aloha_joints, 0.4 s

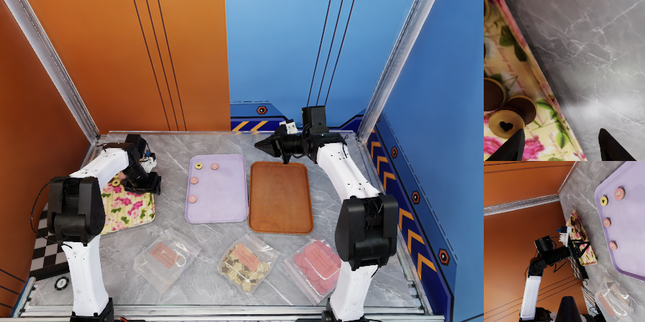R joints 7 108 95 -31 -56 58, 457 -114 259, 32 87 -38, -23 -32 -92, 0. L joints -3 124 98 -57 4 5, 441 275 38, 11 -7 -99, -13 -99 5, 67. Camera -128 -62 881, 64 0 -77, 0 -100 -1
[-0.045, 2.170, 1.708, -1.003, 0.072, 0.081, 0.72, 0.115, 1.886, 1.661, -0.542, -0.974, 1.018, 0.00]

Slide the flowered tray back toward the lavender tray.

[-0.079, 2.170, 1.690, -0.988, -0.036, -0.360, 0.60, 0.115, 1.886, 1.661, -0.542, -0.974, 1.018, 0.00]
